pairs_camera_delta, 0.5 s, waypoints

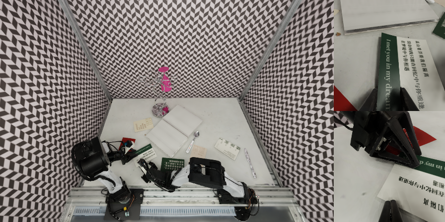R -159 345 842, -74 -13 66, 57 -63 52, 0. L -208 276 894, 77 6 63, 48 59 -65, 32. Camera 881, -1 -63 -78

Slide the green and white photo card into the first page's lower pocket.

R: position x=+6 y=+6 z=+9 rotation rx=-0.5 ry=+1.9 rz=-0.9 grip=+1 | L: position x=+10 y=+17 z=-10 rotation rx=+0.3 ry=-0.3 rz=+0.4 grip=-1
